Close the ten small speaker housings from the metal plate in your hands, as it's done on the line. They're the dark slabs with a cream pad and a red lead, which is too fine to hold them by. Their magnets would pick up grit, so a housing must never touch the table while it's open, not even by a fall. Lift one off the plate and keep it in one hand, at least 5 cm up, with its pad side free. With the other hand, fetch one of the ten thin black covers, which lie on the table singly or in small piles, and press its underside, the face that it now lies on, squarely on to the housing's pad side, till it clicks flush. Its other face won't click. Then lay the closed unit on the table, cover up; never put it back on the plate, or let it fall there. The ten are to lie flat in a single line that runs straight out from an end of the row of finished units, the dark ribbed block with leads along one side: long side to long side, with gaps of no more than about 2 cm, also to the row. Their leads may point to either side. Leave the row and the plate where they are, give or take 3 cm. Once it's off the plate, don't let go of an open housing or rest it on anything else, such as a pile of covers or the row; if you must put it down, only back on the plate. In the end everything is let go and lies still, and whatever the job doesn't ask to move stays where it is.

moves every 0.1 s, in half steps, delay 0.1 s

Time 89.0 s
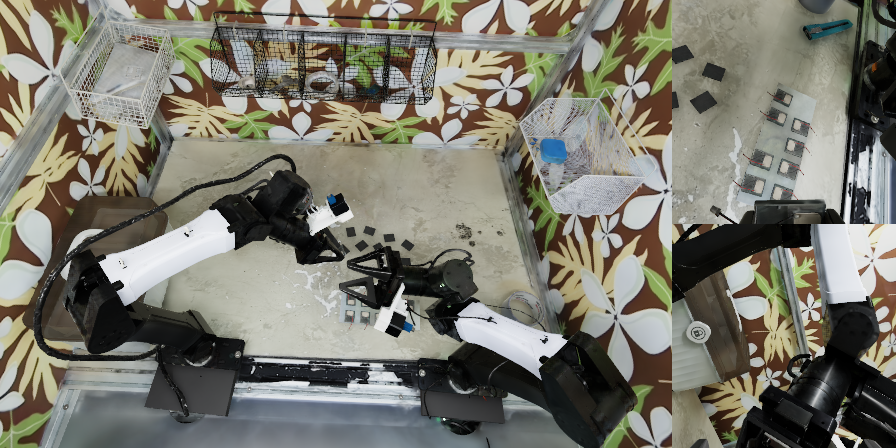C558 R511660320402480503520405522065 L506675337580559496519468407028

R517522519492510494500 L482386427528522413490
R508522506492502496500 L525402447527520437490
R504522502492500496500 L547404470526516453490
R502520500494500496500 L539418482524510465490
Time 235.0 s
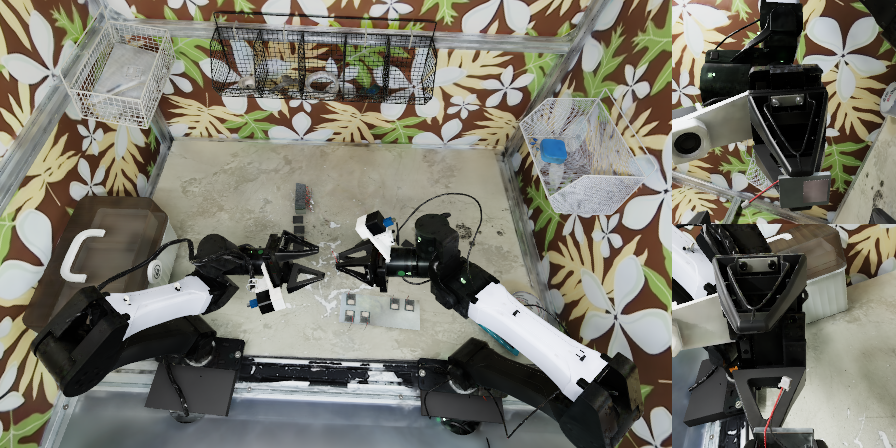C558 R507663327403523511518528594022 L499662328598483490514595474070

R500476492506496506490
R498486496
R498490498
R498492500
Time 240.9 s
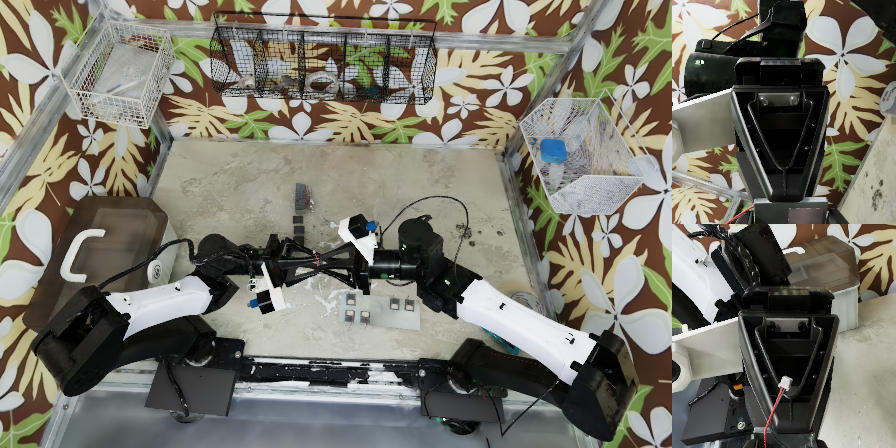C558 R498661325403520510515525596022 L499663328598483491514596474030

L498498500500500500487
L498498500500500500487
L500498500500500500487
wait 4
R500502500500498498514
R500502500498498498507
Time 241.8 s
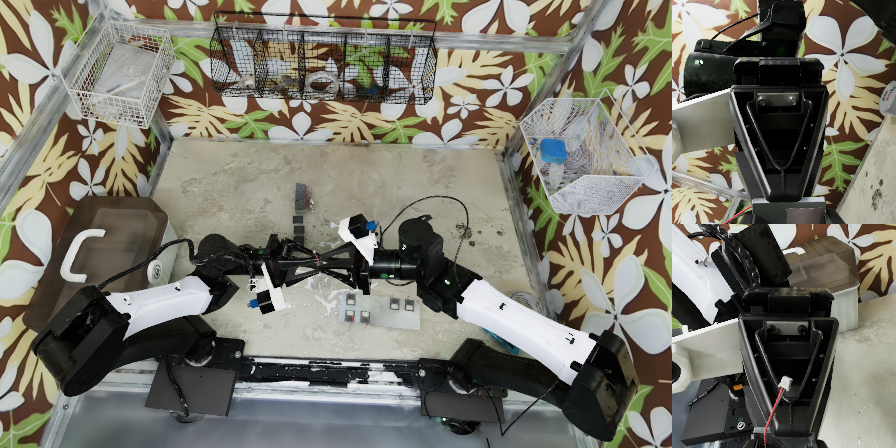C558 R498661325403520510515525596023 L499663328598483491514596474028

hold
R498496500
R498492500
R498490502
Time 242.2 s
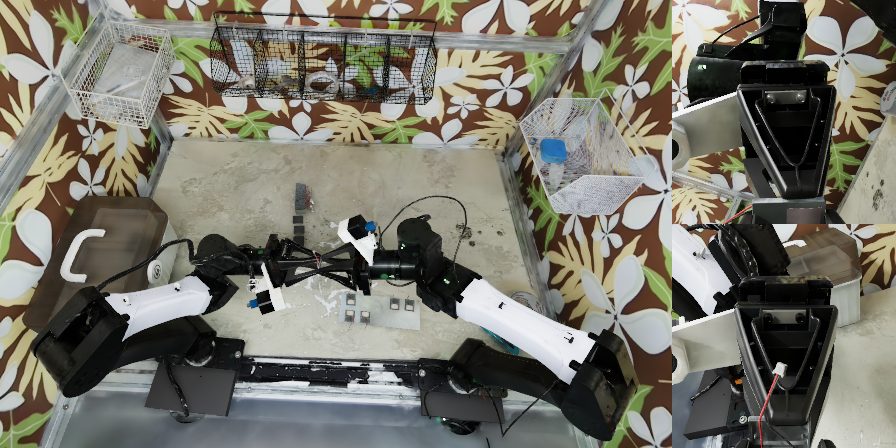C558 R498663325403522509515526595029 L499662328598483491514596474028

R498490502
R514488499502502504520
R528486499502502504520
R552488507502506498511
R569498513500508492500
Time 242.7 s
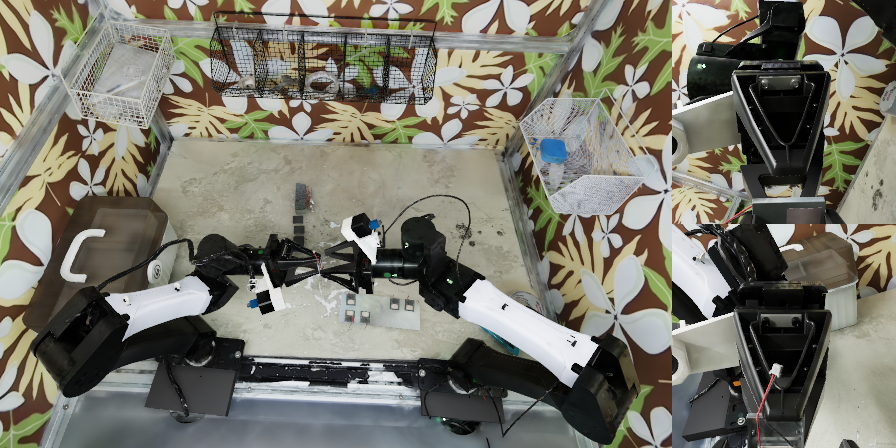C558 R501661326403520511516526595048 L499663328598483491514596474028

R571536551495522470500
R562564585490534452500
R561592605487542433500
R570618613484546419500
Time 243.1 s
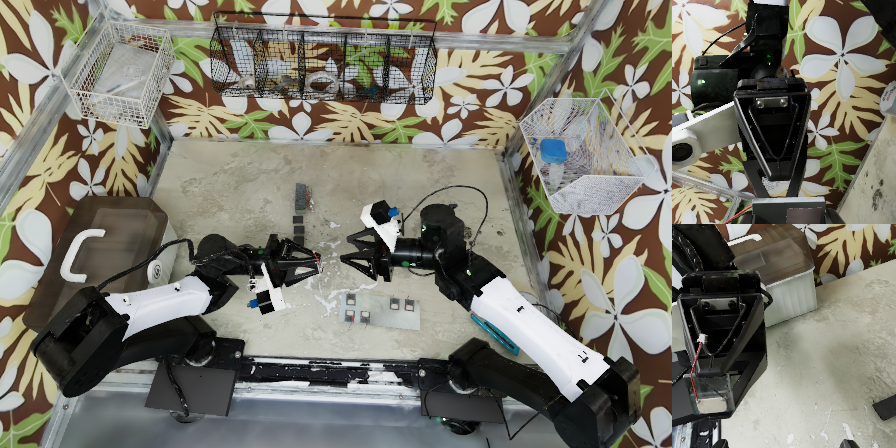C558 R510663336408532523531524592048 L499663328598483491514596474028

R587636602483542407500
R601640591483536401500
R616640572483526397500
R623636558481518395500
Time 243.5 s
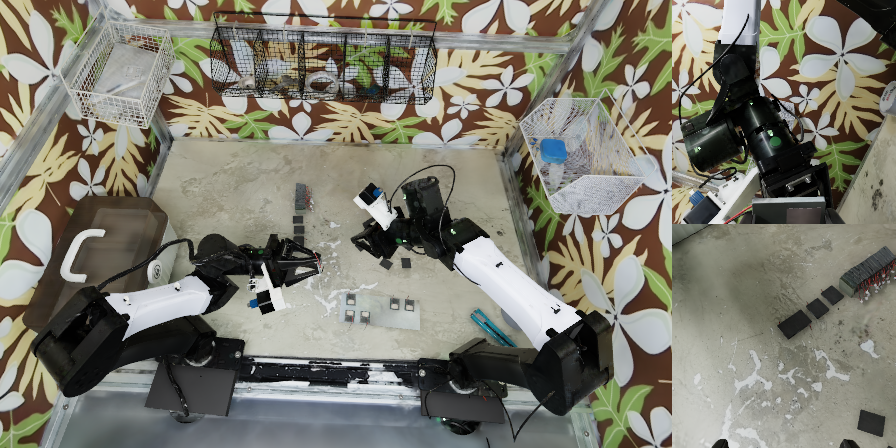C558 R520681355436568534557513581048 L499663328598483491514596474028

R624632538481508399500
R621626526479502403500
R594612507480498427500
R568598499479496447500
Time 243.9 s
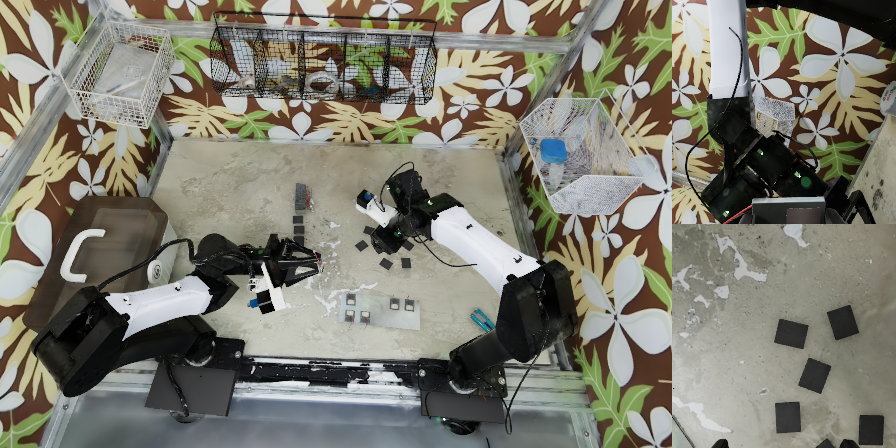C558 R535702363475593528562493578048 L499662328598483491514596474028

R544568492484498467500
R530550491487498479500
R521528489491500486500
R517518489494500490500
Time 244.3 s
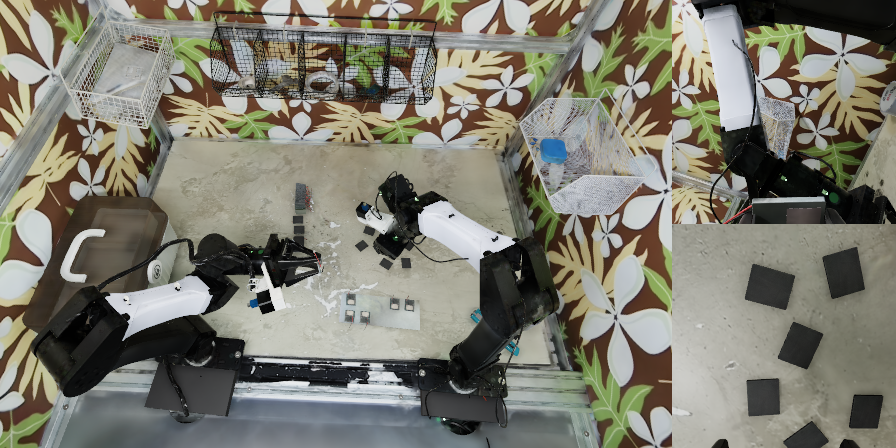C558 R540712363489597520559490580048 L499662328598483491514596474028

R515512489496500490500
R515512489496502492500
R515512489496502492500
R513512489494502492500
R513512489494502492500
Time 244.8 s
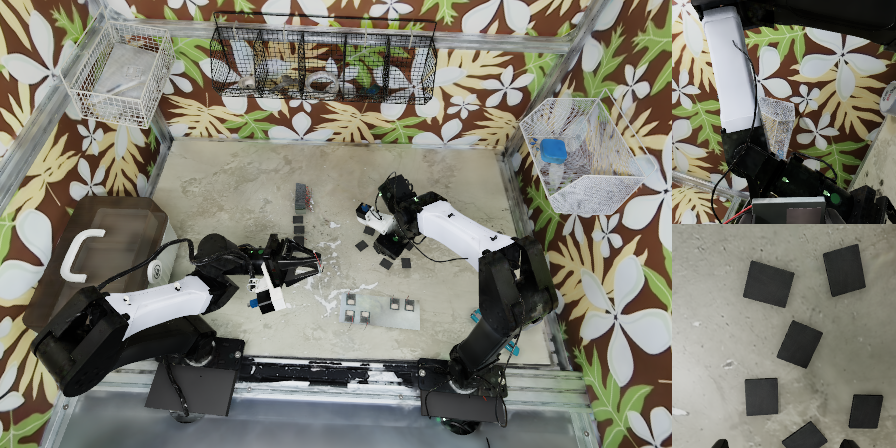C558 R540713363490597520559489580048 L499662328598483491514596474028

R511512489494500494500
R508506492
R504504494
R502502496
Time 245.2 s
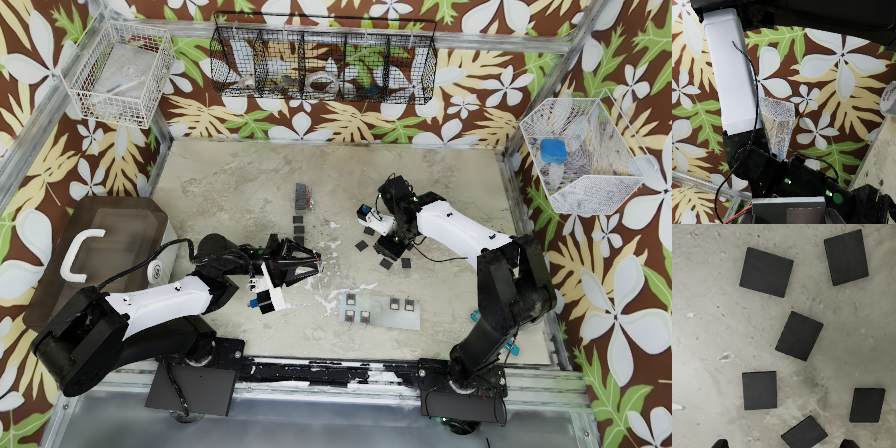C558 R541714362493598519559489580048 L499662328598483491514596474028

hold
hold
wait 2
R496518500496500498492
R490534500490498495492
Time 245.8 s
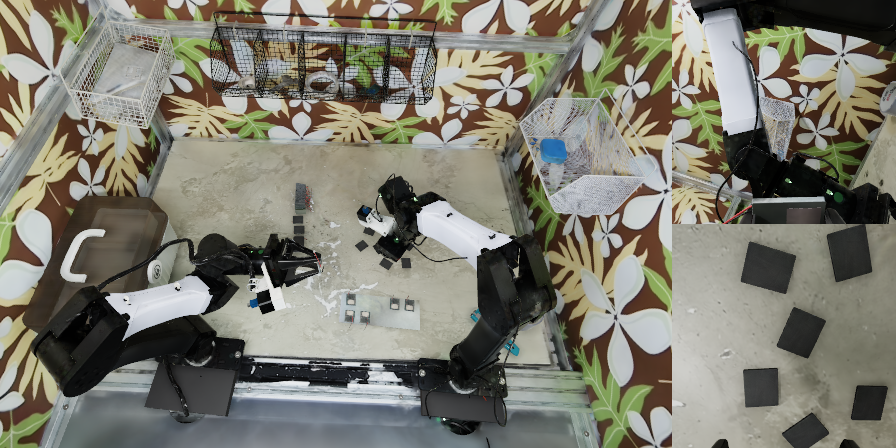C558 R542714362493598518558490581047 L499662328598483491514596474028

R490554497484498493500
R490560497482498491500
R492546498488500493500
R492534502492500494500
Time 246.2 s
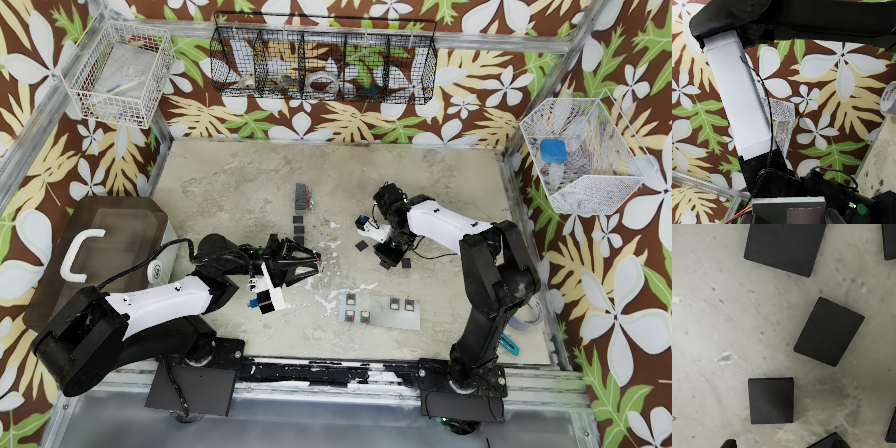C558 R543725359499600506558496582041 L499662328598483491514596474028

R490520504496500498500
R488514507498500498500
R488508509498500500500
R488506509
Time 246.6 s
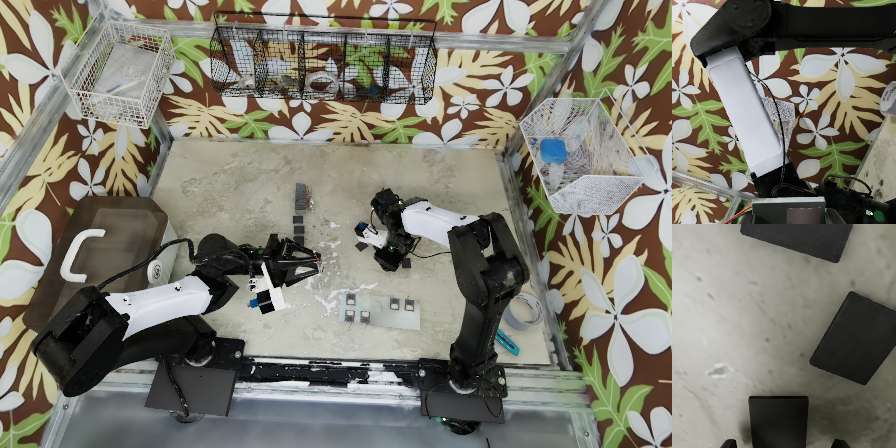C558 R544730358502600500558499582041 L499662328598483491514596474028

R486504509500500500500
R488502509
R489502511
R488504509
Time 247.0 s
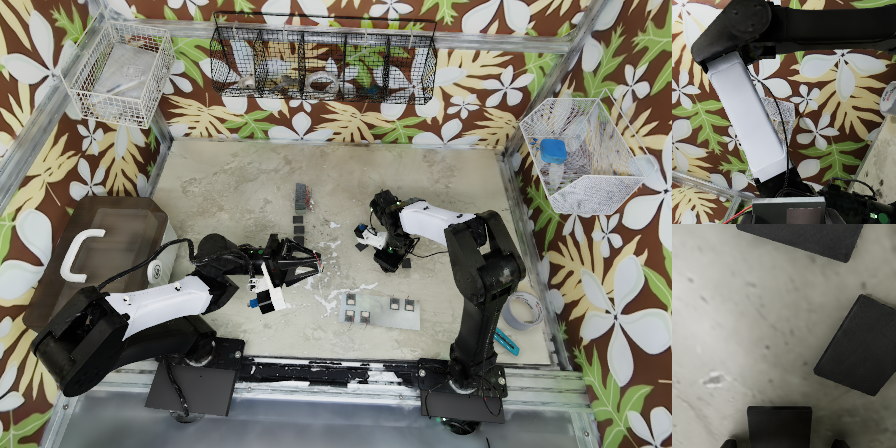C558 R544731357503600498558500582041 L499662328598483491514596474028

R488504509
R488504509
R488504509
R488504509
R488504507
R490504504
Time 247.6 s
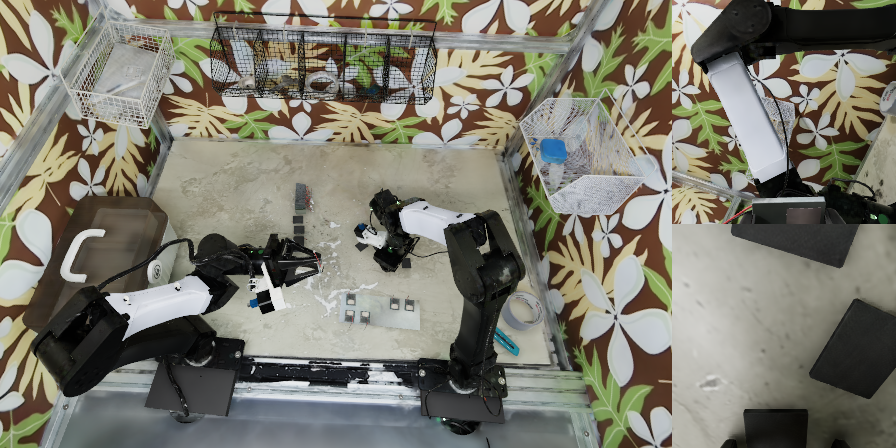C558 R543731358503600499558499582041 L499662328598483491514596474028

R490504502
R492504502
R494504502
R496504500
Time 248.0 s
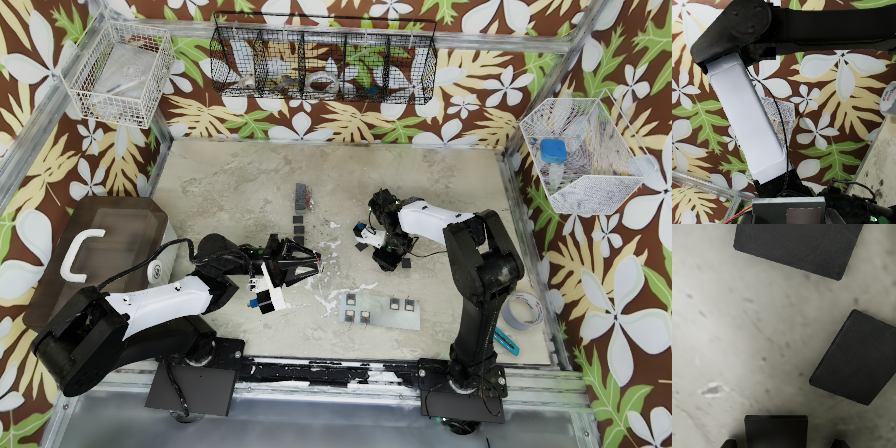C558 R543731358503600499558499582041 L499662328598483491514596474028

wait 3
R500504498
R500504498
R500504498
R500504498
R500504498
R500504498
R500504498498500500484
R500504498498500500484
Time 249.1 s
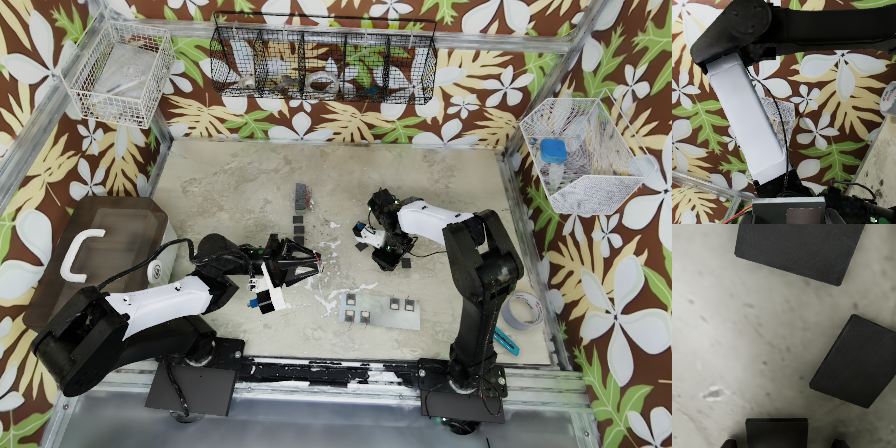C558 R542731359502600500558499582037 L499662328598483491514596474028

R502504498498500498492
R504504498
R504504498
R506504496
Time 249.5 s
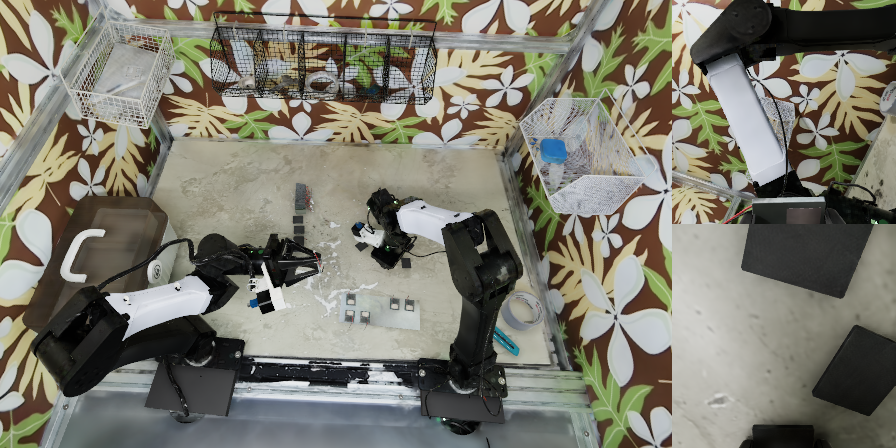C558 R541731359502600500558499582025 L499662328598483491514596474028

R506504496498500498495
R506504496498500498495
R506504496
R506504496
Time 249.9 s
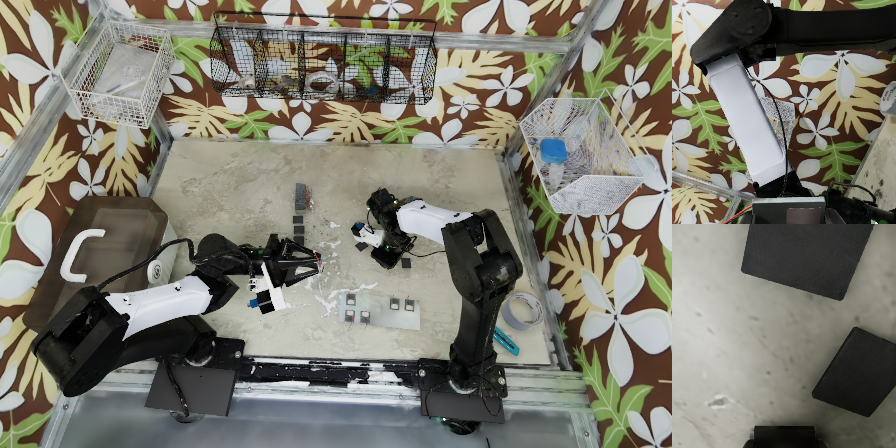C558 R541731359501600500558499582022 L499662328598483491514596474028

R506504496
R506504496
R504488502504500502488
R500472506508500504488
R491424516517502511489
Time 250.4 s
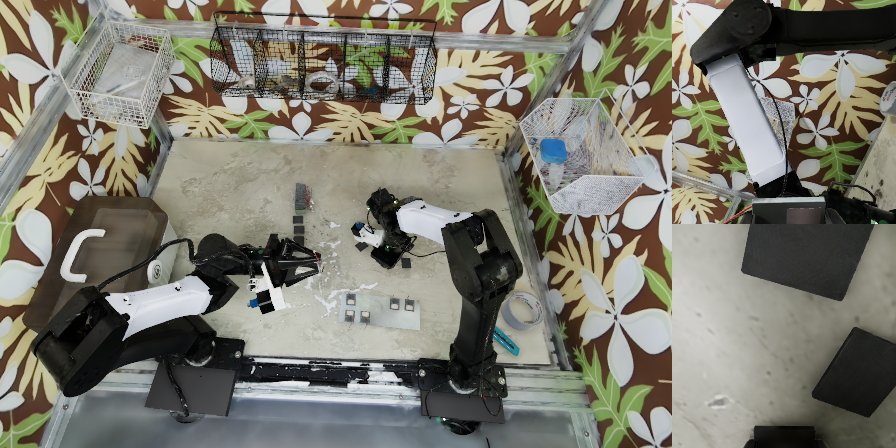C558 R541731359501600500558499582022 L499662328598483491514596474028

R481376525523502519489
R461322516530508543489
R442288505533514564490
R428286472530512587490
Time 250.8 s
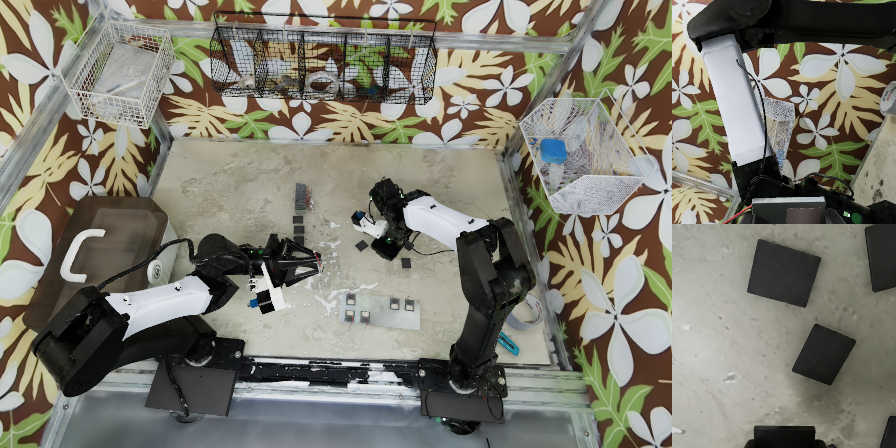C558 R538718362492599511559496580022 L499662328598483491514596474028

R423298450525508601490
R424318422521496607490
R426328412522488611490
R429330395524474611490
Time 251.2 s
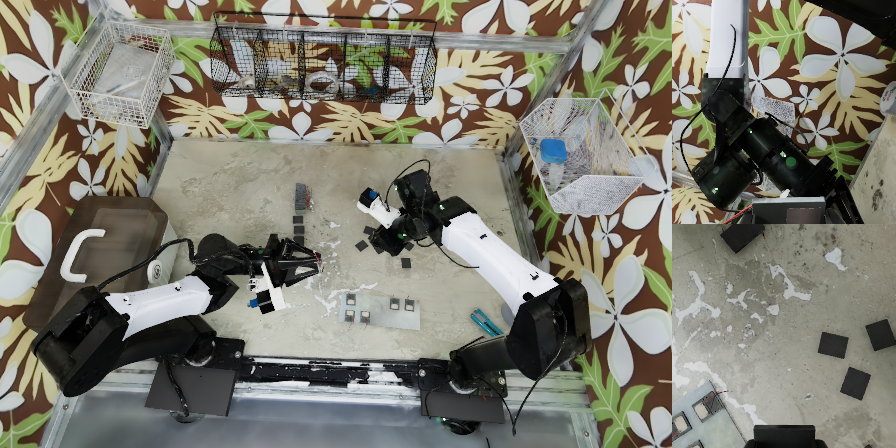C558 R528690354451583526561512579022 L499662328598483491514596474028

R432326381530464613490
R441342369531452603490
R447356360533446594490
R441390395527454569490
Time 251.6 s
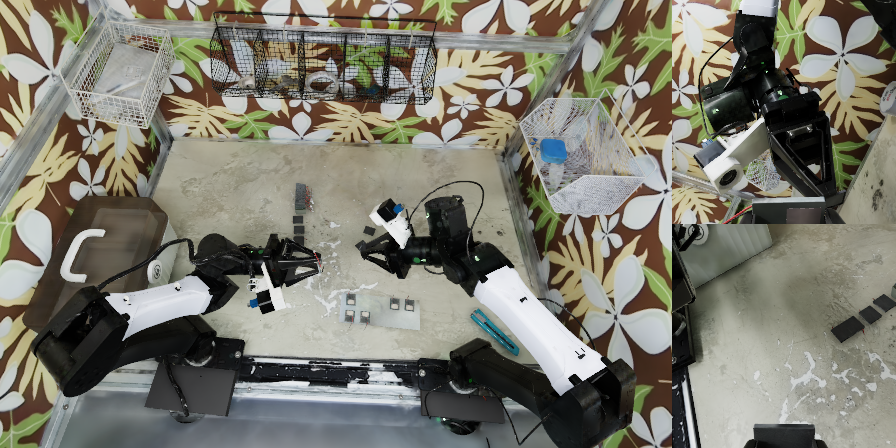C558 R520672337415547524540528587022 L499662328598483491514596474028

R432420425522464549490
R442440465518478531490
R459458490515490521490
R482462501513500515490
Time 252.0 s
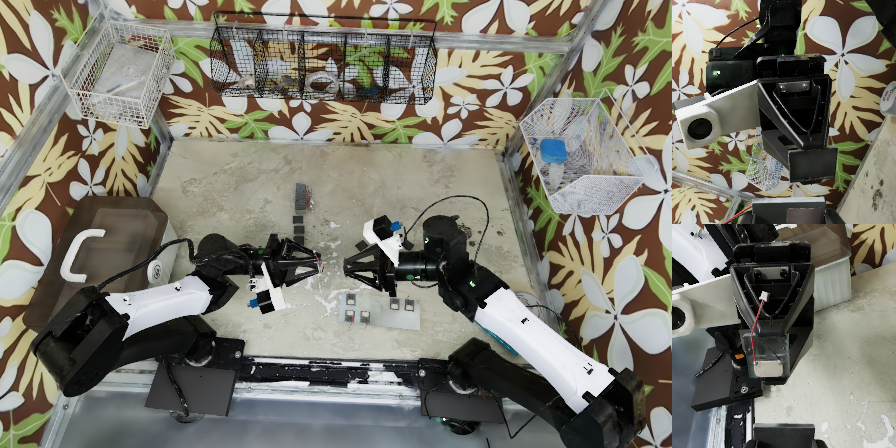C558 R510665325404526508516530594022 L499662328598483491514596474028

R496462500515502513490
R504462498515502511490
R506468498512502509490
R506470496512502507490
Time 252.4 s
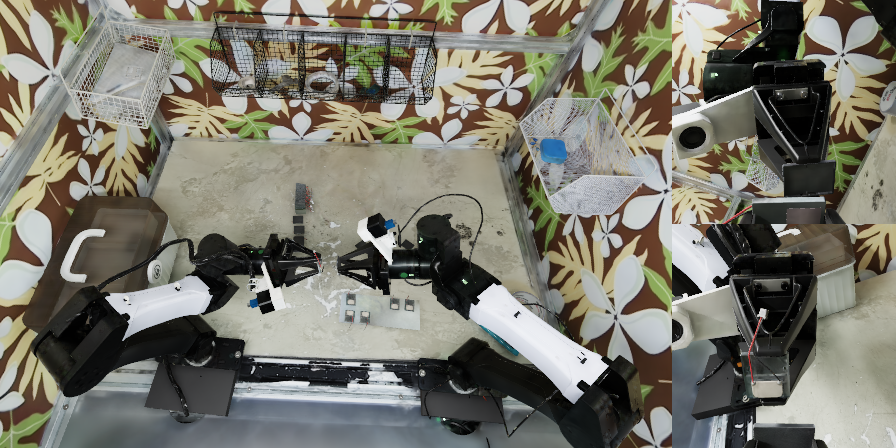C558 R507664326403524508515530594022 L499662328598483491514596474028

R506470496512502507490
R506474496510502507490
R504482498508500506490
R502492500
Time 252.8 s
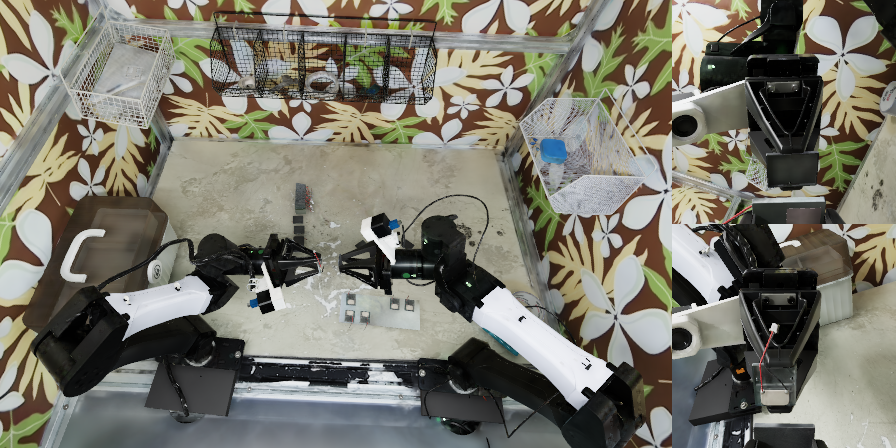C558 R508661325403521510515526595022 L499662328598483491514596474028

hold
hold
R500504500
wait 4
R494502498
R488502499
R482502499
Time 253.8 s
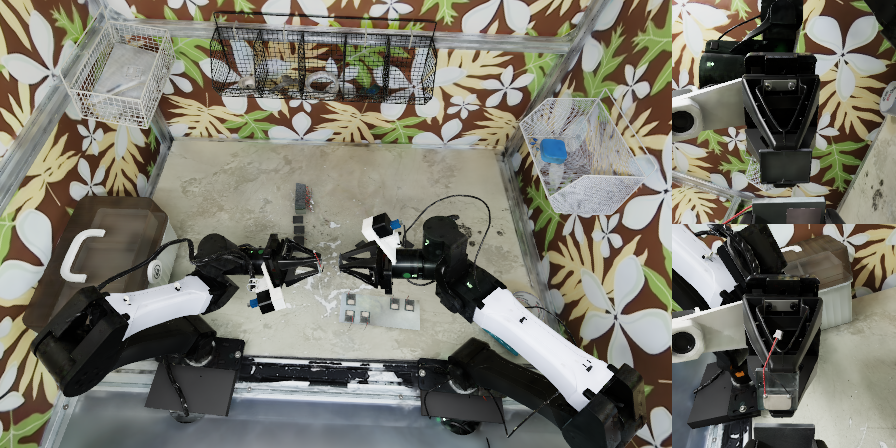C558 R508660325403520510515525596022 L499662328598483491514596474028

R478500499
R480498501
R482494503
R484494505
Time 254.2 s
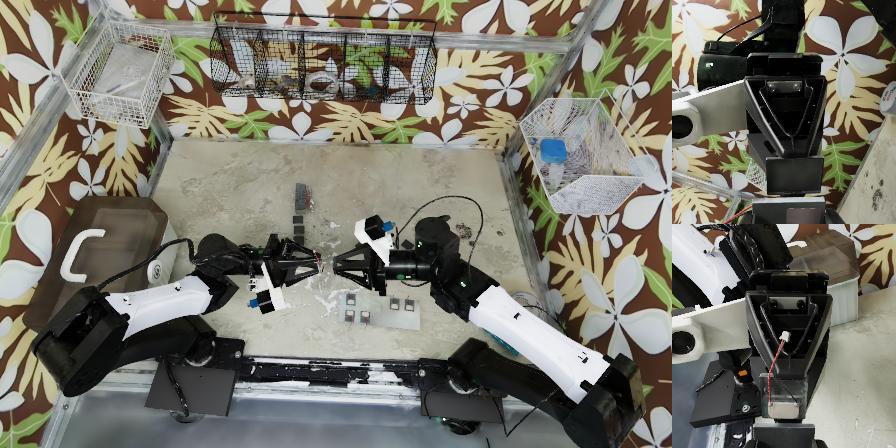C558 R505661324403521508514526596022 L499662328598483491514596474028

R486494505
R486492505
R486492505
R488490505
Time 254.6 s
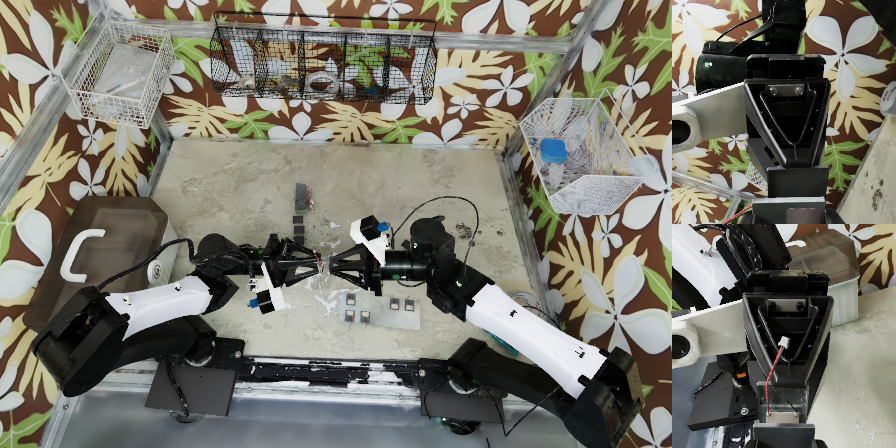C558 R503662325403521509514526596022 L499662328598483491514596474028

R490490504
R494488504
R494488502
R496488502
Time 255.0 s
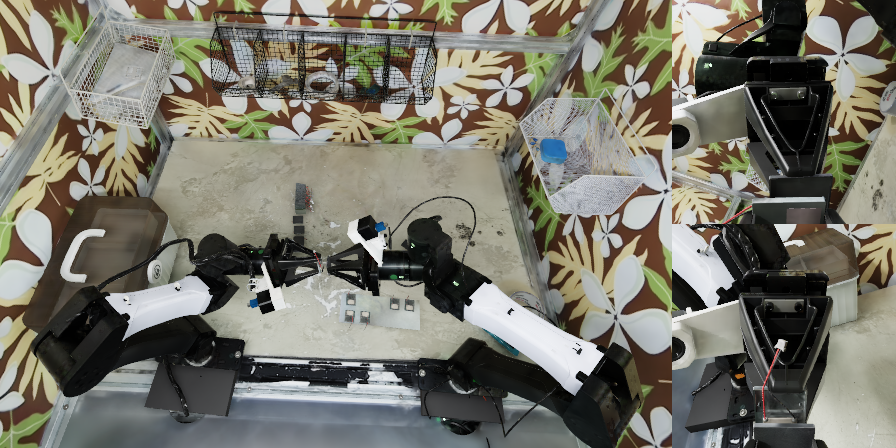C558 R502662325403521509515526595022 L499662328598483491514596474028

R496488502
R496488502
R496490502
R498490502
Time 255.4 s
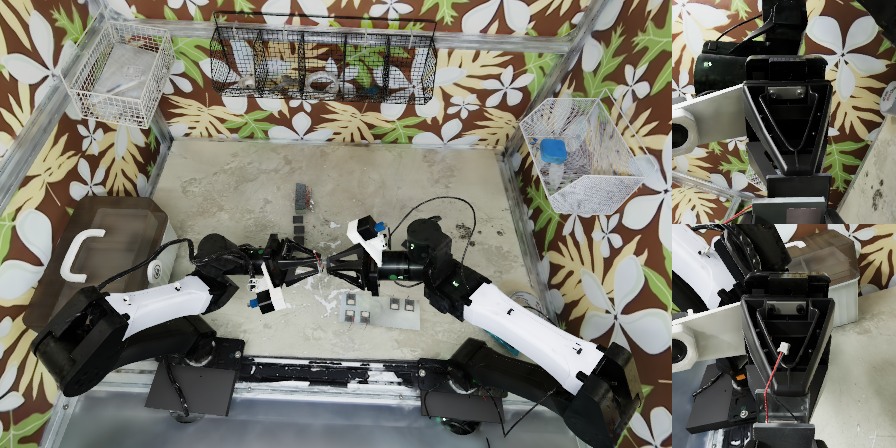C558 R502662325403521509515526595022 L499662328598483491514596474028

R498490502
R500490502
R500492500
hold
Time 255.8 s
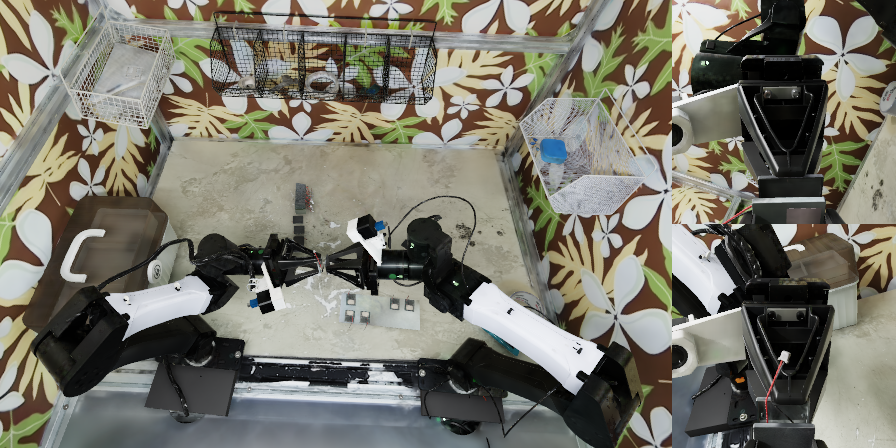C558 R502661325403520510515525596022 L499662328598483491514596474028

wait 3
R500502500
R498502500
R496502500
R494504500
R492504500
R492504502
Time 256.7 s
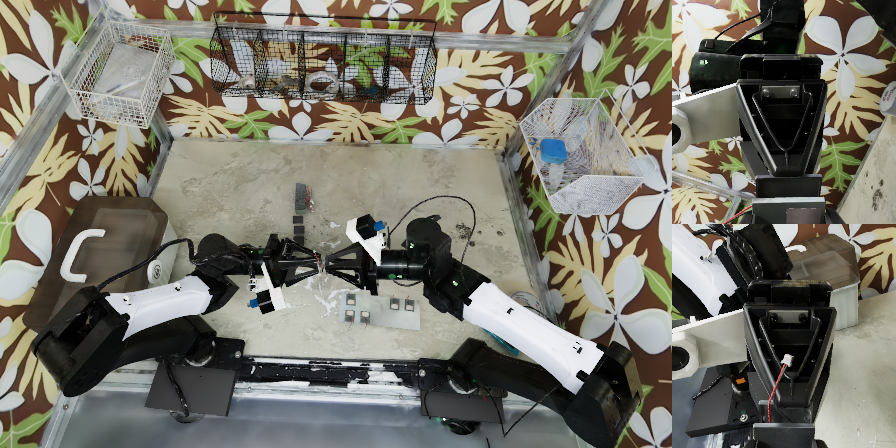C558 R501661325403520509514525596022 L499662328598483491514596474028

R490504502
R490504504
R484506503
R480508503
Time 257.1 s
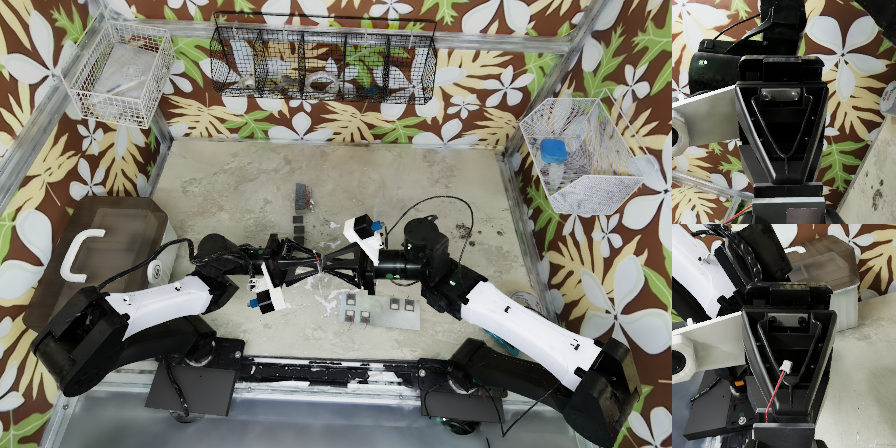C558 R500661325402520510515525596022 L499662328598483491514596474028

R476508501
R472510499
R474510499 L500500496
R470510495 L502500494
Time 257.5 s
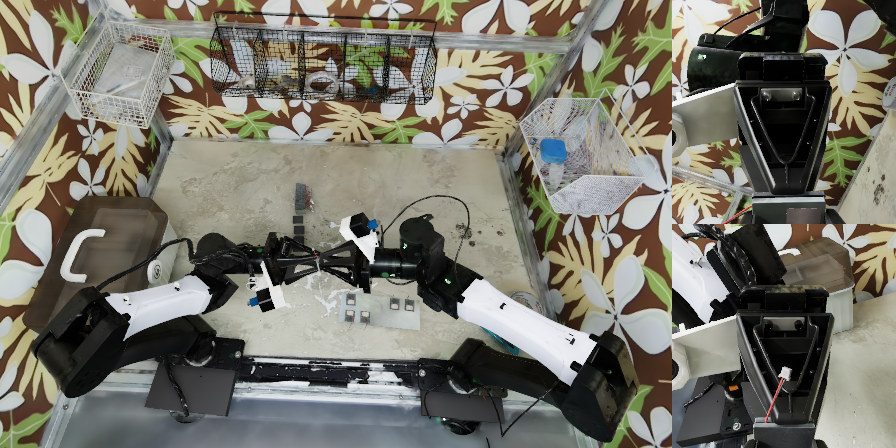C558 R499661327403520512517525595022 L499662329598483492514596474028

R474506493 L502500492
R476506491 L503502490
R487504489500494500490 L505502490
R499502486498494500490 L505502490
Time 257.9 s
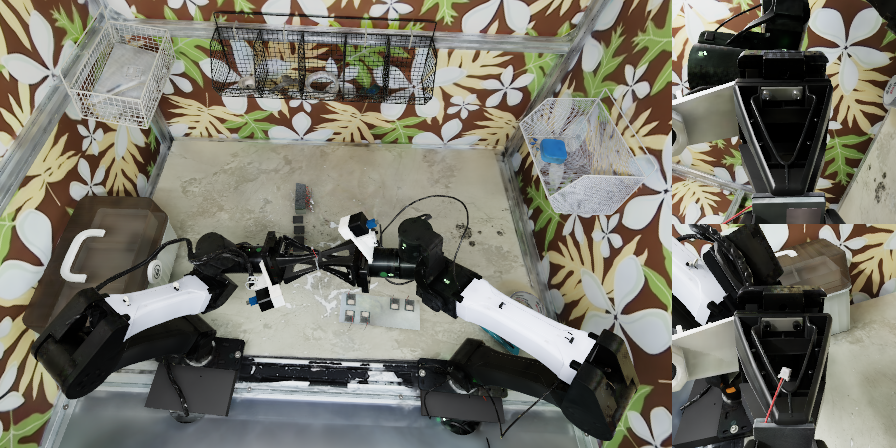C558 R498661327403520513518524595022 L498662330598483493515596475028

R499502486498494500490 L505502490
R498510490498494500490 L505502490
R496510490498494500490 L505502490
R496510490498494500490 L505502490
R496510490498494500490 L505502490
R496510490498494498490 L505502490
R496510490498494498490 L505502490
R496510490498494500490 L505502490
R496510490498494500490 L503502490
R496510490498494500490 L504502492
R496510490498494498490 L503502490
R496510490498494498490 L503502490
R496510492 L504502492
R496510492 L504502492500504500521
R496510492498494500490 L504502492500504500521
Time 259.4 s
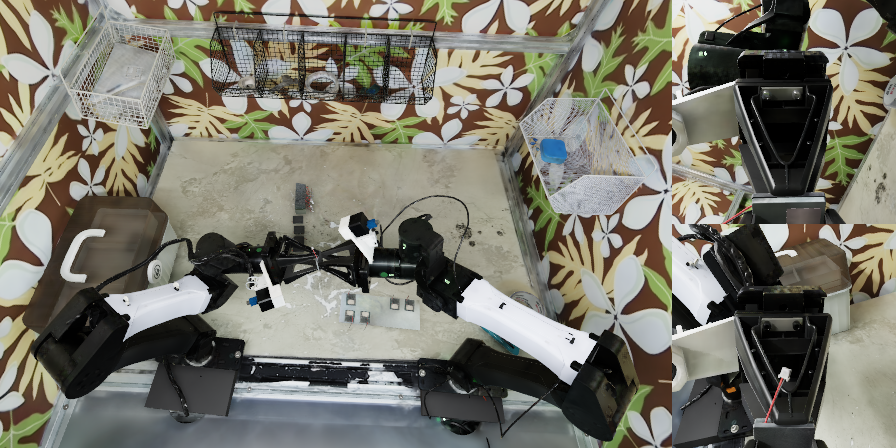C558 R498661327403520513518524595022 L499662329598483493515596474031

R496508492 L504502492500502500516
R500504496
R502502496
R502504498 L498500504
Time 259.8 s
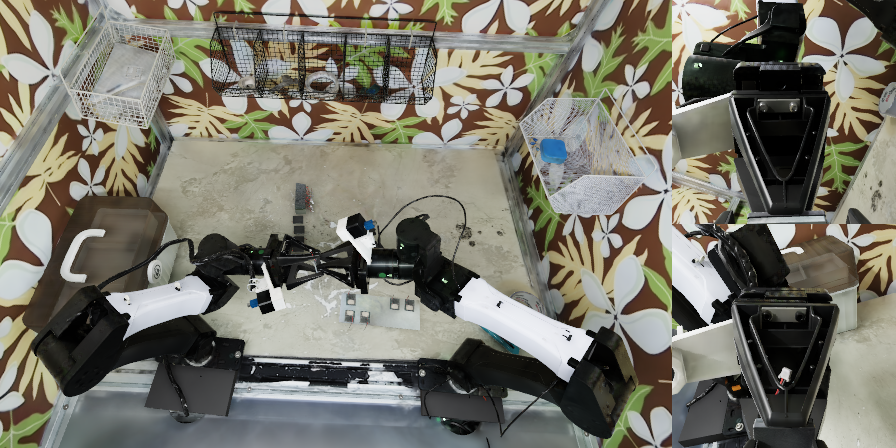C558 R497662326403520510515525596022 L500663328598483490513595474049

R520504497 L498500504
R536502496 L498500504
R562496495
R582492496
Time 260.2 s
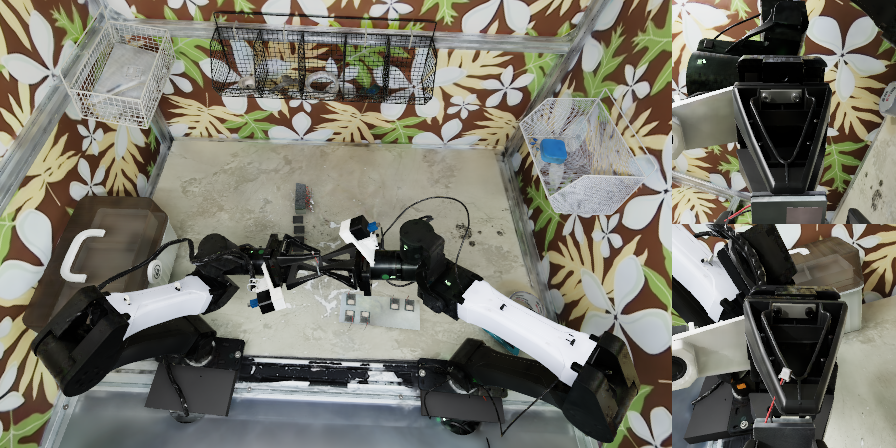C558 R500661325402519509514525596022 L500663328598483491514595474049

R571494522497504482490 L500482502
R552500547494504468490 L502462504
R498522586495504446490 L502426504
R458548614497502432490 L504402506
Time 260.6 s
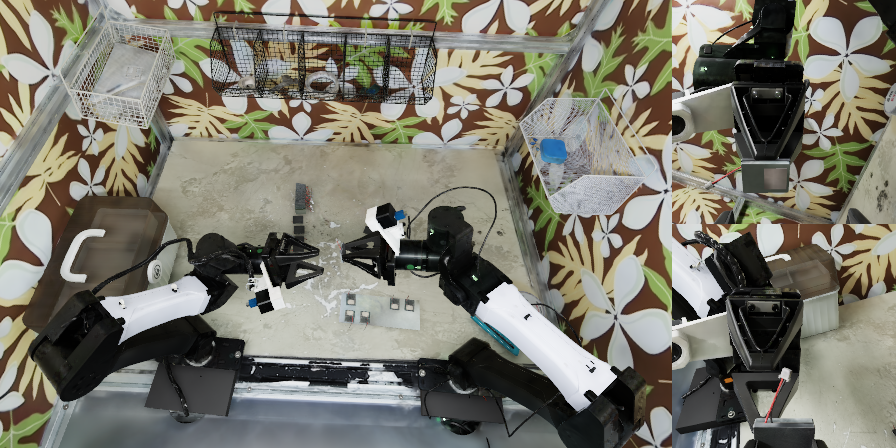C558 R509655331404523514519521596022 L499659328598482491515596475049

R432596616500498420490 L502420504494500504500
R427628608504496412490 L502454504488500509500
R438646583512490411490 L506498508485500513500
R444648573518484413490 L508512508485500513500
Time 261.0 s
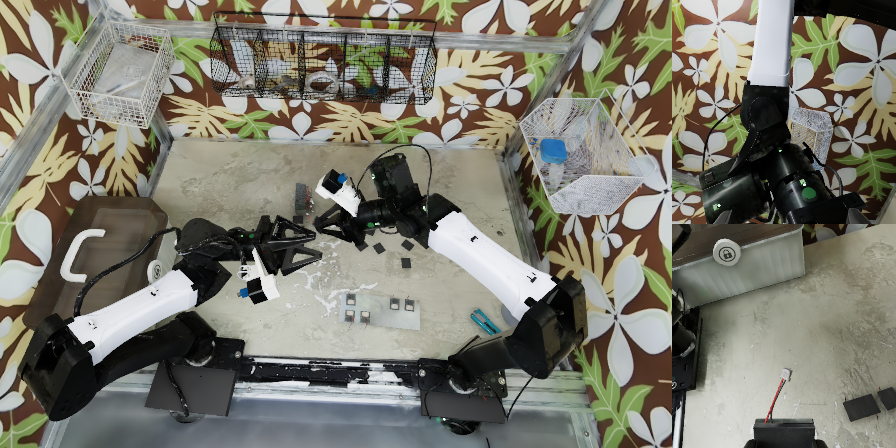C558 R494667351417555511523516596022 L499644327597479490519596479049

R455662554518478415490 L506510506490500508500
R462672542518474415490 L504502506494500504500
R473678525516470421490 L502496504
R483676515516468425490 L502494502
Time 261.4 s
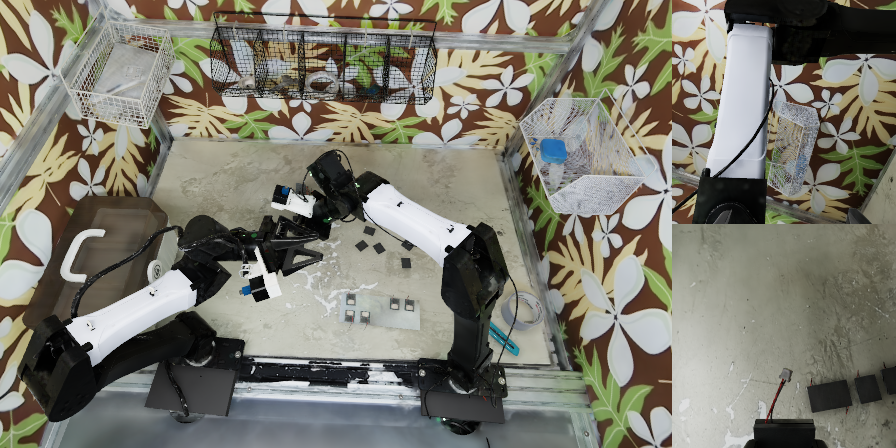C558 R481692360442581508514501599022 L499646328598482491515596475049

R502658506511474439490 L502496502
R514636503506480452490
R526604501500488464490
R528580501497494472490
